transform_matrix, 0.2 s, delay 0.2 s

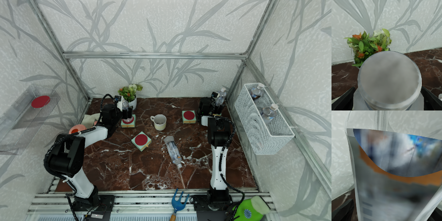R 598 -439 120, 61 -79 -10, -78 -62 13, 94. L 509 201 173, 93 -19 -31, -20 -98 0, 94. Camera -114 -55 896, 63 -1 -77, 0 -100 1
right matrix: 0.164 -0.776 0.609 0.598 0.008 -0.616 -0.788 -0.439 0.986 0.134 -0.095 0.120; gripper: 0.094
left matrix: 0.309 -0.196 0.931 0.509 -0.060 -0.981 -0.187 0.201 0.949 0.002 -0.314 0.173; gripper: 0.094

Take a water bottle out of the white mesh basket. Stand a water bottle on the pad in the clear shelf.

right matrix: 0.020 -0.787 0.616 0.601 0.008 -0.616 -0.788 -0.439 1.000 0.021 -0.006 0.166; gripper: 0.095
left matrix: 0.302 -0.196 0.933 0.509 -0.057 -0.981 -0.188 0.201 0.952 0.004 -0.307 0.177; gripper: 0.095
